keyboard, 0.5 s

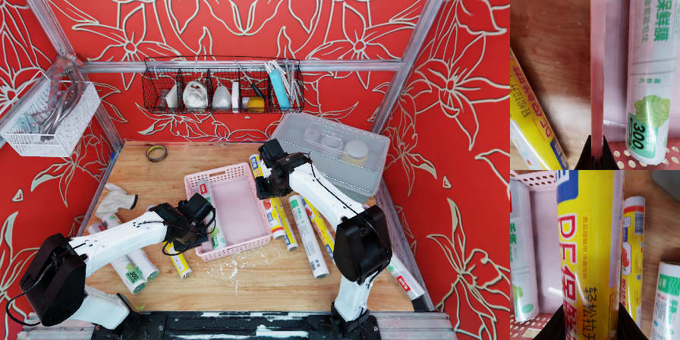R 30 718 505, -25 92 31, 95 17 27, 39. L -197 807 376, 3 97 25, 95 -10 28, 6. Camera 874, 0 77 64, 100 1 0

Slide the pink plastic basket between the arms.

R> x14 L> a3 r3 s6 k1 j1 z22
